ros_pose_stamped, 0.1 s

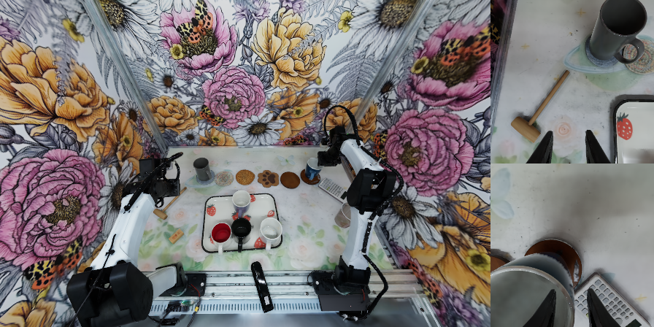R 508 -361 107, 28 -1 -96, -3 -100 0, 32. L 324 357 181, 56 4 -83, 8 -100 0, 31. Camera -65 58 794, 65 -1 -76, -1 -100 0
right_pose: {position: {x: 0.5081, y: -0.3608, z: 0.1068}, orientation: {x: 0.990, y: -0.013, z: 0.143, w: 0.001}}
right_gripper: {position: 0.0323}
left_pose: {position: {x: 0.3245, y: 0.3568, z: 0.1807}, orientation: {x: -0.955, y: -0.039, z: -0.295, w: 0.010}}
left_gripper: {position: 0.0314}

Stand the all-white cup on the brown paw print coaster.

right_pose: {position: {x: 0.4996, y: -0.3589, z: 0.1415}, orientation: {x: 0.989, y: -0.010, z: 0.145, w: 0.002}}
left_pose: {position: {x: 0.3244, y: 0.3568, z: 0.1805}, orientation: {x: -0.955, y: -0.040, z: -0.294, w: 0.010}}
left_gripper: {position: 0.0324}
